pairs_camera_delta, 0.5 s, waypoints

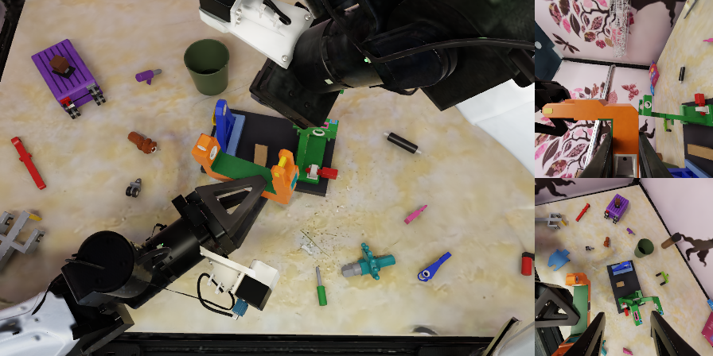R 7 -108 465, -44 -6 89, 45 -88 16, 52. L -14 17 539, 80 -58 15, 12 41 91, 27. Camera 712, -1 -41 -91

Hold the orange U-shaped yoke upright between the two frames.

R: position x=+0 y=+0 z=+0 grip=+1 | L: position x=+54 y=-75 z=-2 rotation rx=+12.9 ry=-5.4 rz=+4.8 grip=-27
